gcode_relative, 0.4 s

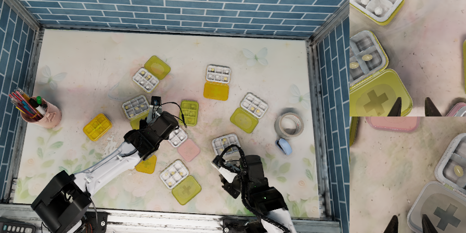R 188 -205 36, 26 35 -90, 79 -62 -1, 27. L 368 45 47, 57 -3 -82, -5 -100 1, 26. Camera 174 -27 948, 23 1 -97, 5 -100 0

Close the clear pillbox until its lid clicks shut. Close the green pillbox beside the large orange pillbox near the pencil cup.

T1 G91 G1 X-0.6 Y-0.7 Z-6.6 A0.0 B0.0 C0.0 S26.6
T2 G91 G1 X-0.2 Y0.6 Z-6.5 A0.1 B0.2 C-0.1 S27.2
